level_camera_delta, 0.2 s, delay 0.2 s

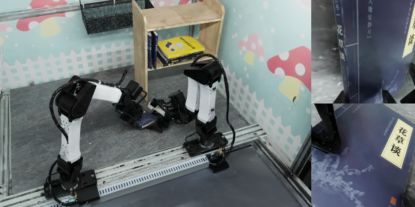R -6 1003 1022, -84 51 20, 22 -3 98, 92. L -78 969 987, 25 91 33, 59 -41 69, 39. Camera 1018, 1 66 75, 100 -1 0

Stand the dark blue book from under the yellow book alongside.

R497500497497500502500 L510505510531502472499
